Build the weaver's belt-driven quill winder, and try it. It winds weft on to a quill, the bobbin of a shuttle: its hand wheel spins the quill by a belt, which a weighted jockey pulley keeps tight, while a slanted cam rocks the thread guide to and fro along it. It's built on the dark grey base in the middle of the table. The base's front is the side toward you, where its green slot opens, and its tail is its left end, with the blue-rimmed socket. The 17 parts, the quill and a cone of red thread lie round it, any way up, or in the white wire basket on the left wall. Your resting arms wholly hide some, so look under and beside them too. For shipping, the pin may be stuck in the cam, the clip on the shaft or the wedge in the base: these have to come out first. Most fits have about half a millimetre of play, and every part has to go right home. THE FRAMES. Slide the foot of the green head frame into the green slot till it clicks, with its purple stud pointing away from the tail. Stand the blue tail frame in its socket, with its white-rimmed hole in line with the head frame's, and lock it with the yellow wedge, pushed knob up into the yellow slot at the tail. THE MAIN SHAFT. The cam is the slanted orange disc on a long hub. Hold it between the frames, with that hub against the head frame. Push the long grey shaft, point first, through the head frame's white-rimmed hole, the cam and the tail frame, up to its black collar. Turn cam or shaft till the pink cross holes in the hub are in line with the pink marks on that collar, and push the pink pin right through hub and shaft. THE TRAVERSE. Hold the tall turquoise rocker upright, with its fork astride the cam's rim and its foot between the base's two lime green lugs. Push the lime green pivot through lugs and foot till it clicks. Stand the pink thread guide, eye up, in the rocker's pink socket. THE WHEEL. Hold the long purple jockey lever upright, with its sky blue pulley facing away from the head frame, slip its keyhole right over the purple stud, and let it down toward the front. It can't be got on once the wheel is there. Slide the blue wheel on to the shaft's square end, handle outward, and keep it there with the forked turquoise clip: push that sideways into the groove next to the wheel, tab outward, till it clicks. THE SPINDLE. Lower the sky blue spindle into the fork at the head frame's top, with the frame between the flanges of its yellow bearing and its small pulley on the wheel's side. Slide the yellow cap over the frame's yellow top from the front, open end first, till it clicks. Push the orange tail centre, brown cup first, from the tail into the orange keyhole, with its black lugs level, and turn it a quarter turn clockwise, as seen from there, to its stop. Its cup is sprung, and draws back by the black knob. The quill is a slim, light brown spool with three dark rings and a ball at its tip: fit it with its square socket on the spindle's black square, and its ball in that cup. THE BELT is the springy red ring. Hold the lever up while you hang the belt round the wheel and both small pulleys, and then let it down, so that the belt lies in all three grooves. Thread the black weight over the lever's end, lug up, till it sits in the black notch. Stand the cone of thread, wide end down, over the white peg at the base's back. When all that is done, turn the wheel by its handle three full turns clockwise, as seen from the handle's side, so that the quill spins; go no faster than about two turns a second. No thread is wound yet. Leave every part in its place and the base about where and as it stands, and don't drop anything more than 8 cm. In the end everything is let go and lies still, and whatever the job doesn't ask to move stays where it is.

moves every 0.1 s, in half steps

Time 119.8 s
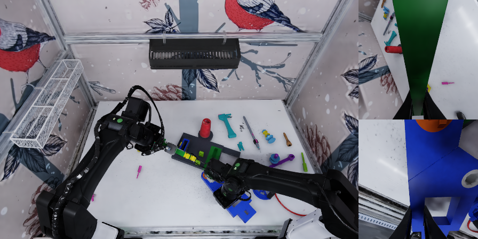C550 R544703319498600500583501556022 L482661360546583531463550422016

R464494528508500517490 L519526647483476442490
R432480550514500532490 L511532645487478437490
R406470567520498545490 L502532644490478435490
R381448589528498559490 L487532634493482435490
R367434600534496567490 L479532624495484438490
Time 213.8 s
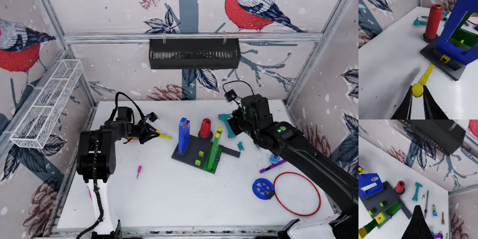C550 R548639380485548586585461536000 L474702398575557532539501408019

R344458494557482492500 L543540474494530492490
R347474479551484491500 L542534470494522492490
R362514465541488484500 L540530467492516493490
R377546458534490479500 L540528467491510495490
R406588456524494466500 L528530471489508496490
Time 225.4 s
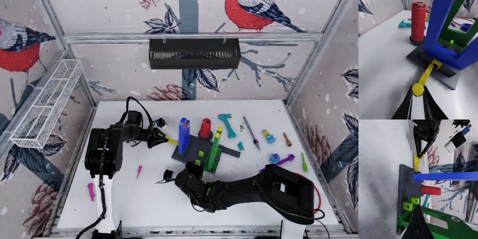C550 R510693356488541591516411542000 L484707394582553521527498404019

L529496478498506497490
L527496476496506495490
L527496476496508495490
L527494476496508495490
L526492478495508496490
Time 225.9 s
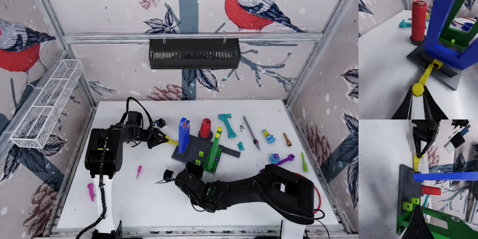C550 R510693356488541591516411542000 L484708394582553522527499404019

L526492478495508496490
L524492479496508495490
L524492479495508494490
L524492479495508494490
L524494479495508494490
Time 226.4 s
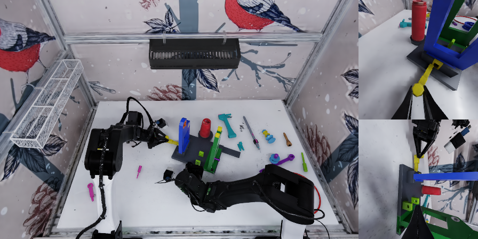C550 R510693356488541591516411542000 L484708394582553523527499404019

L524494479495508494490
L524492479495508494490
L524494479495508494490
L524494479495508494490
L524494479494508495490
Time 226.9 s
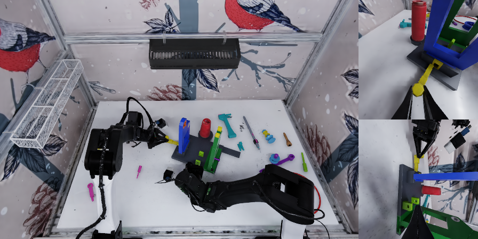C550 R510693356488541591516411542000 L484707394582553523527500404019

L524494479494508495490
L519492483494508495490
L515492483495508494490
L507492487495508494490
L503492488495508494490
L501492489495508494490
L497492492494508492490
L492492493494506492490
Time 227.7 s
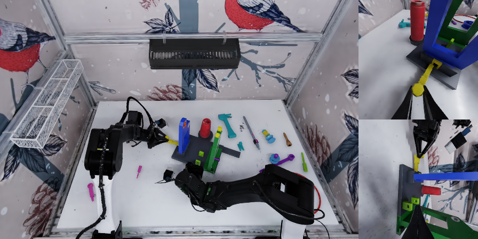C550 R510693356488541591516411542000 L484707394581554522526500403019

L489492496494506492490
L484494499494504492490
L486494501495504491490
L487496503495504491490
L487498503497502490490
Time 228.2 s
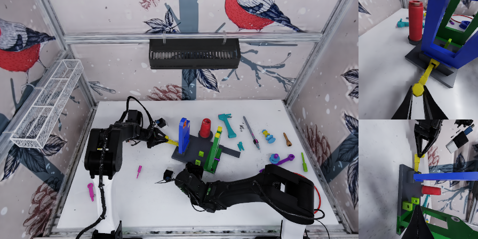C550 R510693356488541591516411542000 L484706393581555520524499403019

L488498504497502490490
L488500504497502490490
L488500504497502490490
L488500504498500491490
L486500508
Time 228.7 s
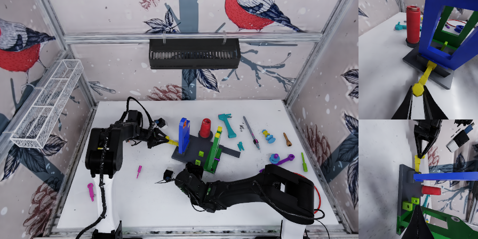C550 R510693356488541591516411542000 L485706392585551516521496402019

L486502508
L488502507
L489502506
L494502505
L496502505
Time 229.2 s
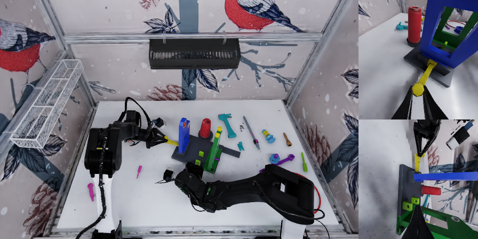C550 R510693356488541591516411542000 L483706393585550517522495403019

L498502504
L498502504
L498502504
L498502504
L498502504
L498502504
L498502504
L498502504
L500502503
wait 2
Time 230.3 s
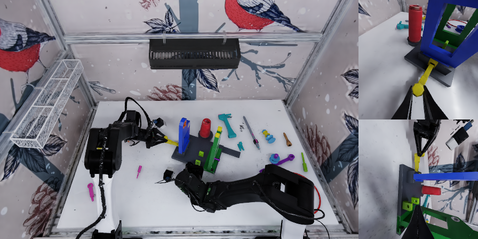C550 R510693356488541591516411542000 L483706393584551517523496403019

hold
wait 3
L500500500
L497500500500502500490
hold
hold
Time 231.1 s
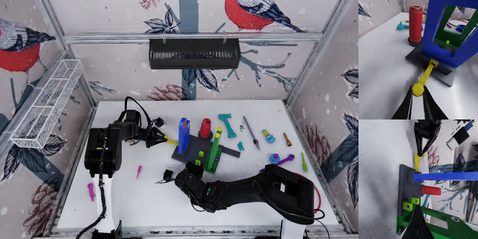C550 R510693356488541591516411542000 L483706394584551518523497403019

hold
L499504496
L499504498
hold
hold
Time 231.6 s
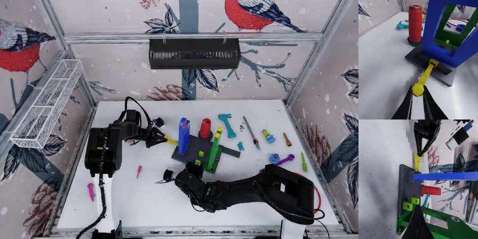C550 R510693356488541591516411542000 L483706393584551517522496403019

hold
hold
hold
hold
L500498500
L502498499
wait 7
L502498499502502499504
L502498499502502499490
L502498499502502499493
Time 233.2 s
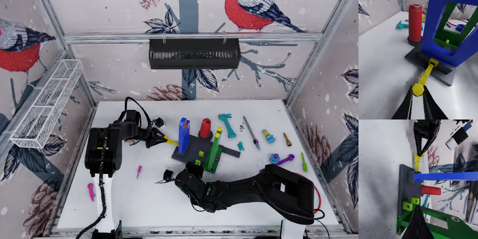C550 R510693356488541591516411542000 L483706393584551517522496403019

L502498499502502499493
L502498499502502499493
hold
hold
hold
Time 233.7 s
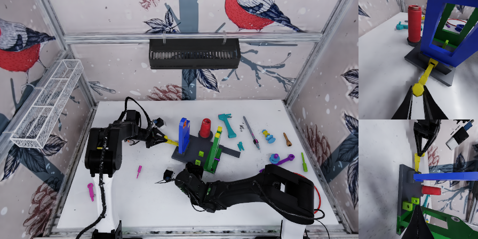C550 R510693356488541591516411542000 L483706393584551517521497402019

hold
L506500498
L511500494500502500490
L512500493
L512500493499502498490
L514498492
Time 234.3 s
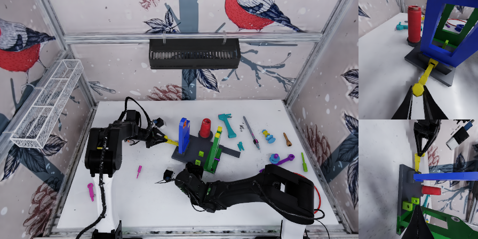C550 R510693356488541591516411542000 L483706393585550517521497402019

L511498491
L510500493
L508498494
L506498495500502500504
L506498495
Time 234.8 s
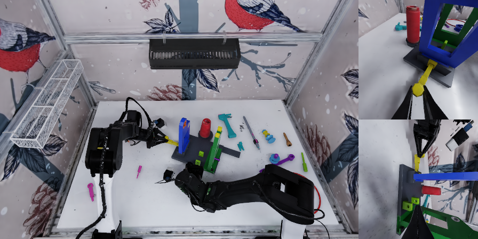C550 R510693356488541591516411542000 L484706393585550516520497402019

L505498496500500500490
L505498496
L502498496
L500496497
L500494497
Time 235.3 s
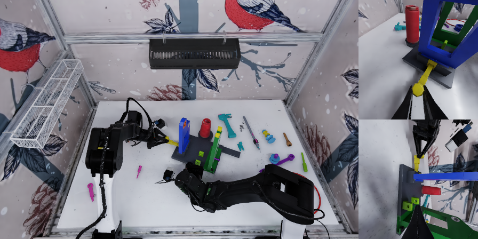C550 R510693356488541591516411542000 L485707393585550516520498402019

L500494497497500500504
L500496497500500500490
L499494498500500500493
L500494500500500500494
L500494500500500500493
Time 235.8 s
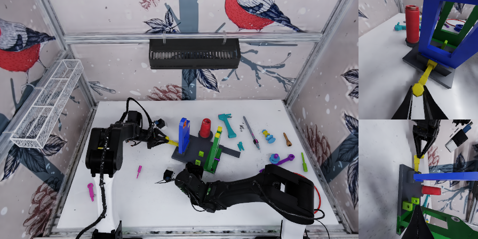C550 R510693356488541591516411542000 L485707393585550516520498402019

L503494498
L509496495
L514498495
L517502492
L518504491
L520502493
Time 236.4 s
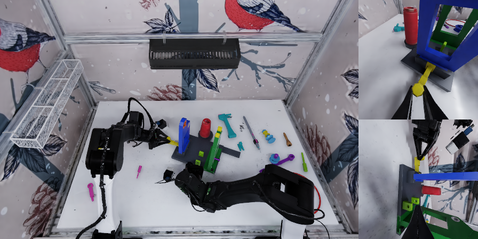C550 R510693356488541591516411542000 L487706392585550517520498402019

L514502495
L509500495
L505500496
hold
hold
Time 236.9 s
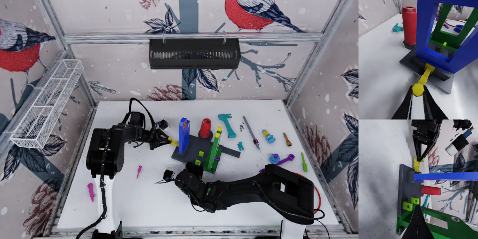C550 R510693356488541591516411542000 L488707391585550517520498402019

hold
hold
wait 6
L509500495
L518500491
L523500490
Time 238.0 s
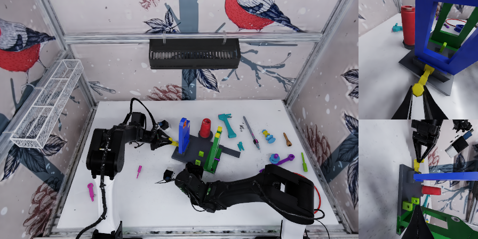C550 R510693356488541591516411542000 L489707391585551517521499402019

L524500489
L523498490
L523498490
L527498486496502498490
L532498486
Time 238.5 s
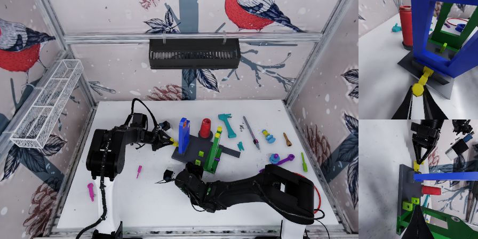C550 R510693356488541591516411542000 L490707390584551519522500402019

L532500486494504499504
L532498486493504498500
L532500486493504498490
L532500486493506498490
L531500484493506498504
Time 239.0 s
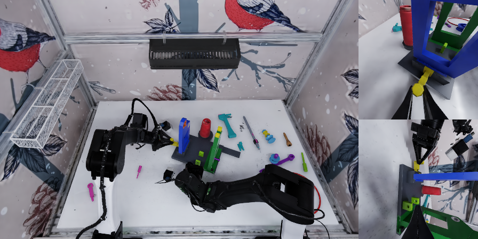C550 R510693356488541591516411542000 L490707390584551519522500403019

L532500486493506498500
L532500486495506496490
L532498486495506496490
L532500486493506498504
L531500484493506498500
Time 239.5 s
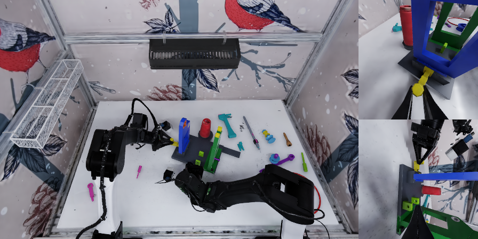C550 R510693356488541591516411542000 L490707390584551519522500403019

L532500486495506496490
L532500486495506496490
L532500486493506498504
L526500488493504498500
L520500490495504496490
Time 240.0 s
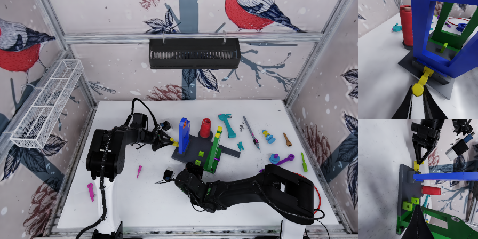C550 R510693356488541591516411542000 L490707390584551519522500403019

L514500495495504496490
L506500498496502495504
L506500498496502495500
L502500499496502495490
L497500502495502494490
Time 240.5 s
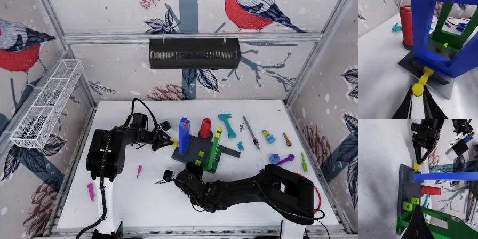C550 R510693356488541591516411542000 L490707390584551519522500403019

L497500502495502494504
L495500504495502494500
L492500503495502494490
L498500501495502494490
L505500496494504492504
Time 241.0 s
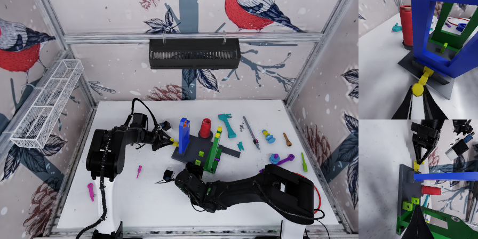C550 R510693356488541591516411542000 L490707390584551519522500403019

L509500495494504492500
L508500497494504492490
L508500497494504492490
L508500497494504492504
L508500497494504492500
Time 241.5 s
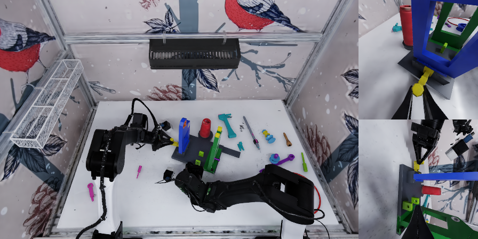C550 R510693356488541591516411542000 L490707390584551519522500403019

L508500497494504492490
L508500497494504492490
L508500497495504494504
L506500495497504492500
L506500495497504492490
